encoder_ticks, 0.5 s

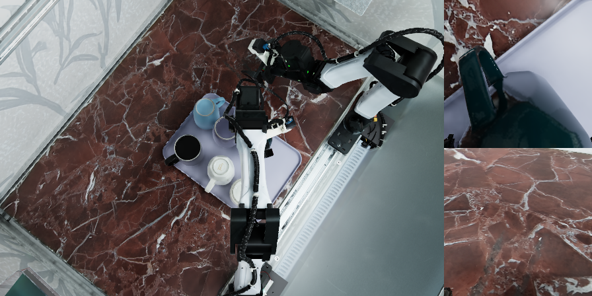R joints 5 89 22 40 -1 -6, 379 -277 66, 88 7 -47, 13 -99 9, 94. L joints -54 122 103 -66 14 72, 217 -71 80, -16 -20 -97, -79 61 1, 92. Camera 167 168 1040, 12 -16 -98, -81 -58 -1
2101,3065,2294,2504,2041,1978,94,1436,3440,3222,1298,2210,2869,92

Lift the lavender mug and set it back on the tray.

2101,3065,2294,2504,2041,1978,94,1436,3448,3371,1121,2208,2861,94
